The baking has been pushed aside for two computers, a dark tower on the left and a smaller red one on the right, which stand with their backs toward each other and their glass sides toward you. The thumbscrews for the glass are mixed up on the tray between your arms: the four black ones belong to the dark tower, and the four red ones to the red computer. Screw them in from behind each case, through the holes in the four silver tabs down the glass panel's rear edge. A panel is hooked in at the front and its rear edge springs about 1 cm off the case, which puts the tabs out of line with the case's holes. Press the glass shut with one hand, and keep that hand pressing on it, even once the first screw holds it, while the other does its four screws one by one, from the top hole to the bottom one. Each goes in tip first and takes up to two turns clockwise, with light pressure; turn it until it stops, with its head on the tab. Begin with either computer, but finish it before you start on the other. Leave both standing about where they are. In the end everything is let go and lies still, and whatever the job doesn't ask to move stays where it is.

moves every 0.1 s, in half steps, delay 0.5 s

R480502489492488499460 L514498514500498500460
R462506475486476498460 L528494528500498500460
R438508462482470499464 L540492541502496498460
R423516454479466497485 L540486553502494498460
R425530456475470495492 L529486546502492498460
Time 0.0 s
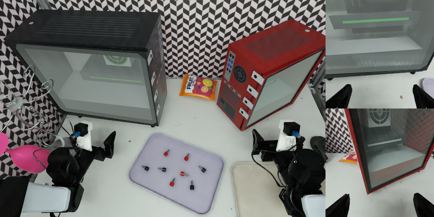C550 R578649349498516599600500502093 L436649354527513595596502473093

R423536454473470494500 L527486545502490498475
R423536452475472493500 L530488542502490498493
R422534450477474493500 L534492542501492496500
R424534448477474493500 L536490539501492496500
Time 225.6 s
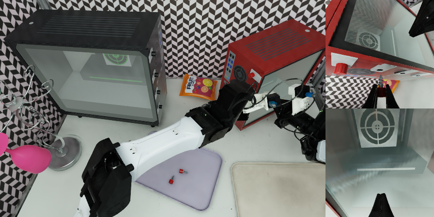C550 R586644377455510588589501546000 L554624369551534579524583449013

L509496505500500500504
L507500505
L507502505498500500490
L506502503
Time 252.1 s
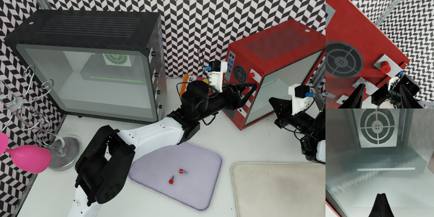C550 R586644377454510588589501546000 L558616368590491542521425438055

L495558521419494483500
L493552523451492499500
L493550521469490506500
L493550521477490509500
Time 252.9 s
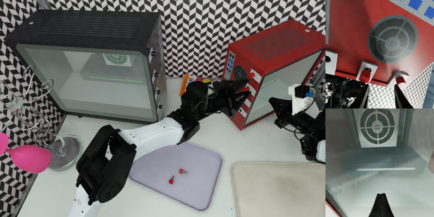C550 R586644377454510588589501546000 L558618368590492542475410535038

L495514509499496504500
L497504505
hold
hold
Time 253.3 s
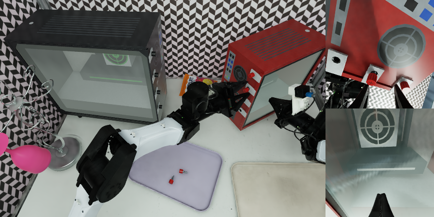C550 R586644377454510588589501546000 L558621369590497544476412541038

hold
R500500502 L502496500
R498500502 L505498503
L505496503502500500494
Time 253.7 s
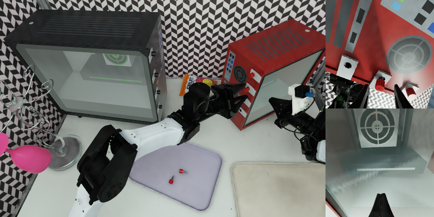C550 R586644377454510588589501546000 L558624370589500546478412543038

L505494505502500500494
L505490503502500500490
L505490503502500500493
L503494504502500500491
L503498504500500500494
L503500504500500502485
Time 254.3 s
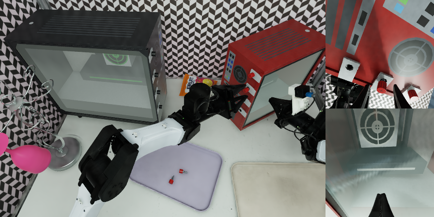C550 R586644377454510588589501546000 L558625370589501546478412543034

L504498501500502500488
L504494501500502500494
L505494503500500500495
L506494503500500500495
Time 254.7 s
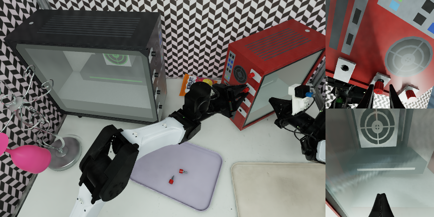C550 R586644377454510588589501546000 L559624371589500546478412542022

L505494505502500500504
L503494508543498520500
L503494508584496541500
L503494508617494558500
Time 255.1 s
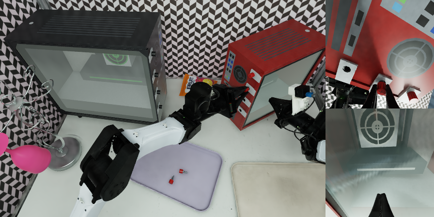C550 R586644377454510588589501546000 L559625371589500546478412542014

L503494508635494566500
L503494508643494571500
L505494507648494572500
L505492507650494574500
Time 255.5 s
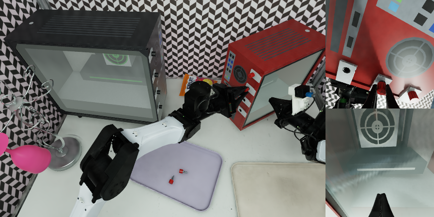C550 R586644377454510588589501546000 L559625371589500545483408535014

L505492507650494574500
L505492507652494576500
L505492505652494576500
L505492505652494576500
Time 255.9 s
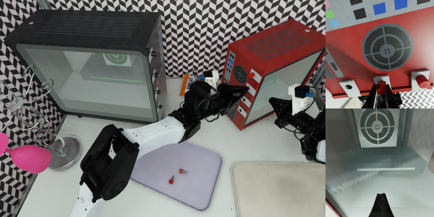C550 R586644377454510588589501546000 L559625371589500545513404475014

L505492505652494574500
L507492505652494574500
L506492503652494574500
L506492503652494576500
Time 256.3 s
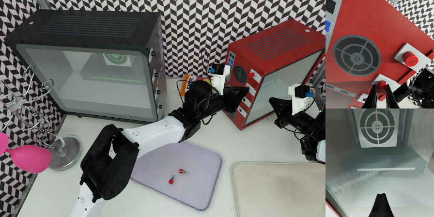C550 R586644377454510588589501546000 L559625372590500544539453421014

L506494503652494576500
L506494503652494574500
L506494503650494574500
L506496503650494574500
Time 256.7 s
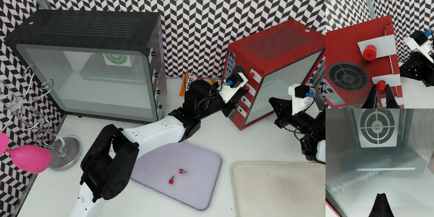C550 R586644377454510588589501546000 L559625372590500544542531415014

L506496503650494574500
L505496503619494558500
L505496503587494542500
L504498501552496525523
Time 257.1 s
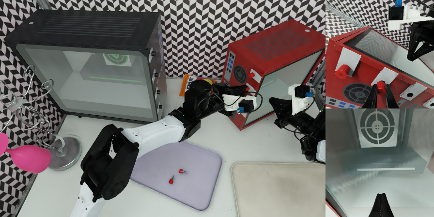C550 R586644377454510588589501546000 L559624372590501544518591462014

L502498502528496514523
L502498500471498484526
L502494498423500458513
L503494495384502438507
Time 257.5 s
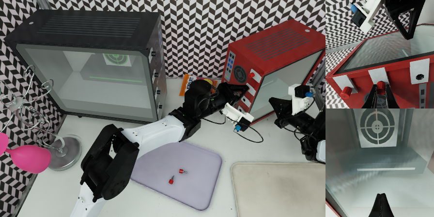C550 R586644377454510588589501546000 L559624372590501544487596526014

L503494495362504426500
L503494494352504422500
L503494494347504419500
L503494494345504419500
